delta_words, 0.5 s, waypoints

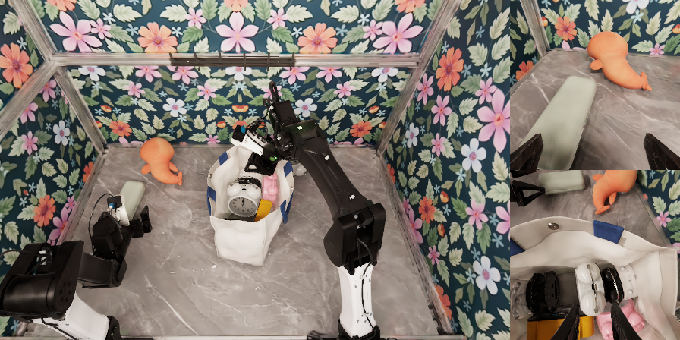R -13 652 558, -60 76 24, 32 -4 95, 29. L -392 806 499, -10 29 95, 99 0 11, 92. Camera 900, 0 77 64, 100 0 0

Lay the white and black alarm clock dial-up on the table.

R left 15 down 40 near 1 tipaway 5 ccw 12 tipright 4 open 1 L right 0
